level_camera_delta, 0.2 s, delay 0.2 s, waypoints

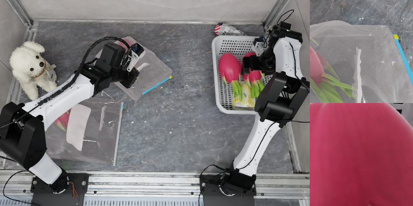R 426 849 491, -3 100 6, 100 3 0, 92. L -68 769 448, 45 74 50, 73 2 -69, 2. Camera 909, 1 92 38, 100 -1 0

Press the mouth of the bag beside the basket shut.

R504492506506500497501 L502490496501502495498
